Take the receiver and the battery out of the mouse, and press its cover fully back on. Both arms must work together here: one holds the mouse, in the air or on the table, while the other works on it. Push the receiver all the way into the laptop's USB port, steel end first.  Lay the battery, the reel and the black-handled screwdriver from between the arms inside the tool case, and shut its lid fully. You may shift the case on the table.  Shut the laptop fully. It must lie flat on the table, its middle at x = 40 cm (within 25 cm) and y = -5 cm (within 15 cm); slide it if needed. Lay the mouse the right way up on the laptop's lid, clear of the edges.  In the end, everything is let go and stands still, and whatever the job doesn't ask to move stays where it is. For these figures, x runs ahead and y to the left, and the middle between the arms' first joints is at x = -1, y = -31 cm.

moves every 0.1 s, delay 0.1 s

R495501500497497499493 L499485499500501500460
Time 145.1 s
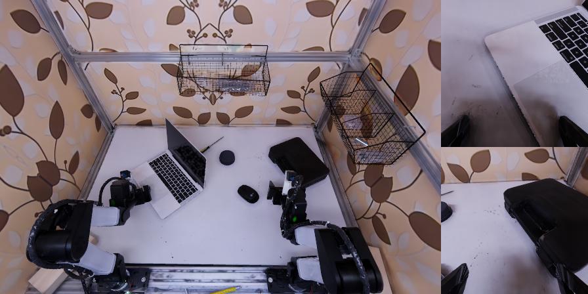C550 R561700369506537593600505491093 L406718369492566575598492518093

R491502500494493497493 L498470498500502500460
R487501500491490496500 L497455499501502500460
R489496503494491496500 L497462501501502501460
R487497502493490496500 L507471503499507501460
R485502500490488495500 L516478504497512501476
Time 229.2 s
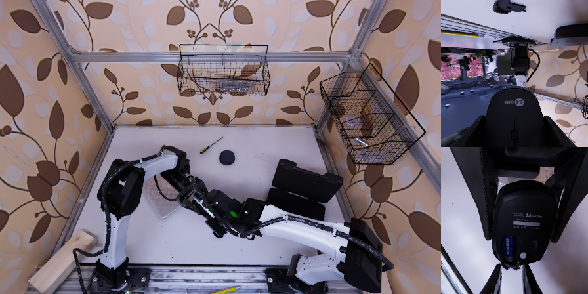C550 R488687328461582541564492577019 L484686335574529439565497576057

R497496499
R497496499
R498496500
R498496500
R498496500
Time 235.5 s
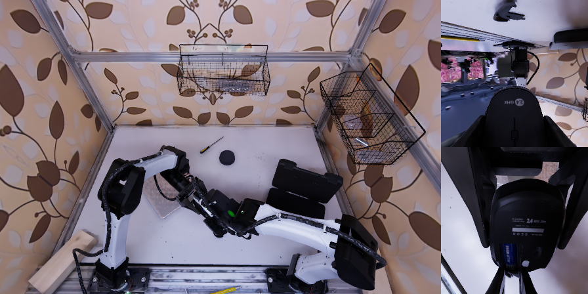C550 R486692330460583539566496575012 L484688336573531439565496576057

R496496501501500502495 L501494497
R496496501501500502495 L501494497
R496496501501500502506 L501494497
R496496501 L501495497
R496496500 L501495497497500500490
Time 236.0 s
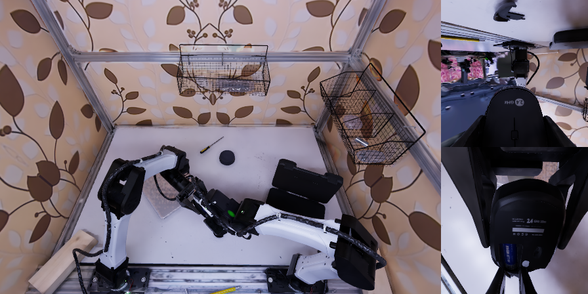C550 R486692330460583539566496575012 L484688336573531439565496576057

R496496500 L501494497
R496496500 L501494497
R496496500 L501495497497500500490
R496496500 L501495497497500500490
R495496500 L501494497497500500490
R496496500 L501495497497500500490
R496496500 L501495497497500500490
R496496500 L501494497497500500490
R495496500 L501495497497500500490
R496496500 L501494497497500500490
R496495500 L501495497
R497494499 L501495497497500500490
R497492499 L501495497497500500490
R498491498 L501494497497500500490
R498490498 L501495497497500500490
R499490497 L501495497
R499489497 L500495497
R500488497 L500496497497500501490
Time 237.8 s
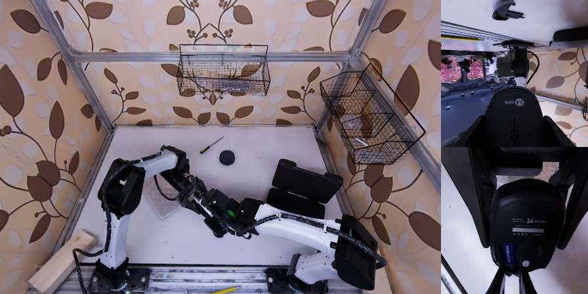C550 R487691330461583539566495575012 L484687336573530439565496576057

R500488497 L500496497497500501490
R500487497501500503500 L499496497497500501490
R500487497501500503500 L498497497497500501490
R500486497501500503500 L498498498497500502490
R500486496501500503500 L497498498497500502490
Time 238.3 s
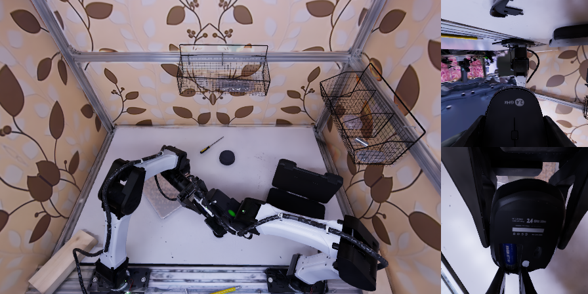C550 R487691330461583540566495575012 L485687336574529439565495576057

R500485496501500503500 L497499498497500502490
R501485496501500503500 L497500498497500502490
R501485495501500504500 L496501498497500503490
R501486495501500504500 L496501498498500503490
R500487496501500504500 L496502498498500503490
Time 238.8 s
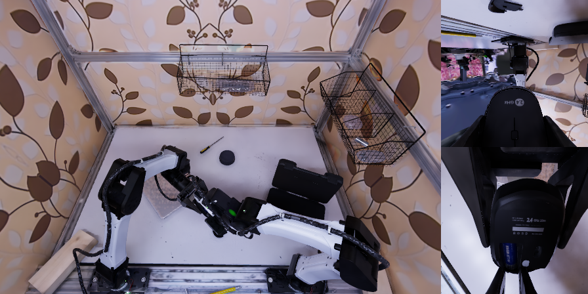C550 R488690329461583540565495575012 L485686336574528439564495576057

R500488496501500503500 L496503498499501503490
R500488496501500503500 L496503498499501503490
R500488496501500503500 L496503498499501503490
R500489496501500503500 L496503498499501503490
R499491496 L496505498500501503490
R499493498 L496506499501501503490
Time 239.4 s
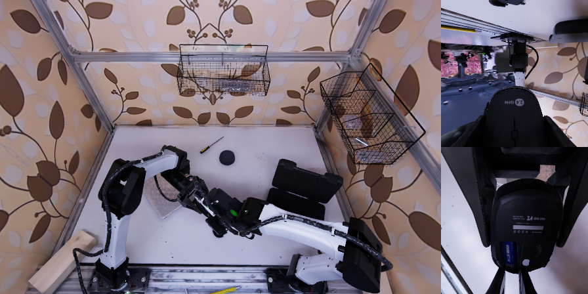C550 R488688329460582540565495576012 L485684336575525439563498577057

R499495499 L496508500503502503490
R499496500 L496508501504502502490
R499497500 L496509501504502502490
R499497500 L497509501504502502490
R499497501 L497508500504502501490
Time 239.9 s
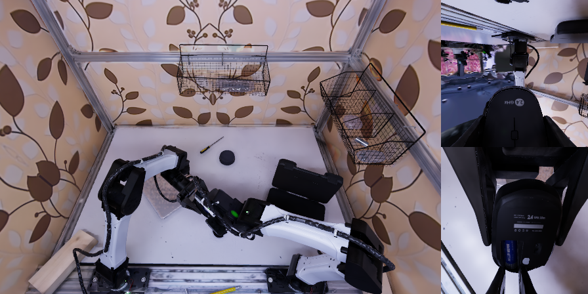C550 R488687328459582540565496575011 L485684335575525439563500577057

R500497501 L498508501504502500490
R500497502 L499507502504501500490
R500497502 L499506502504501500490
R500498503 L500505502504501499490
R500500505 L502502503503500498490
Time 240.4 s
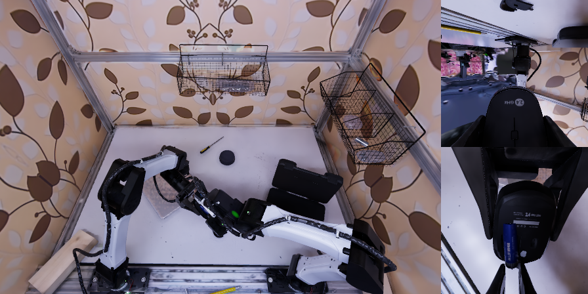C550 R488686327458582539565497576011 L484686335573528438565501576057

R500501505 L503500503502499497490
R499501504 L503500503502499497490
R499501503 L503499502
R498501503 L503499501
R498501503 L502498501
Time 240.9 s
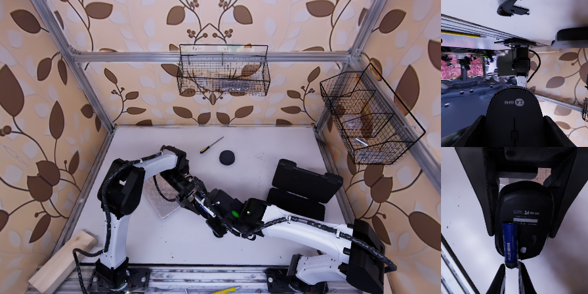C550 R488686327459582539565496576011 L484686335573529438565499576057

R498501502 L502498500
R498501502 L501498500
R497501501 L501498500
R497501501
R497501501
R498501501 L501498499
R498501501 L501498499
R498500500 L501498499
R498500500 L501498498
R498500500 L501498498
L501498499
L501498499
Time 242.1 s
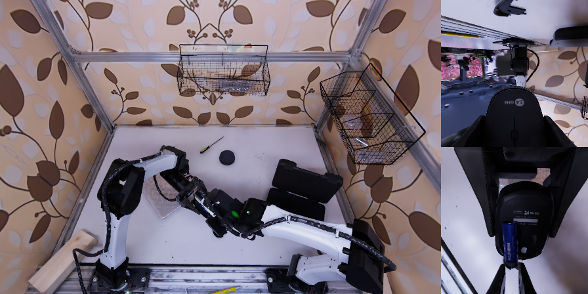C550 R488686328459582540565495576011 L484686336574529439564497577057

L501498499
L501498498
L501498499
L501498499
R502494497500500501508 L501499499
R505488495
R513483492500500500500
R520479491500500498500
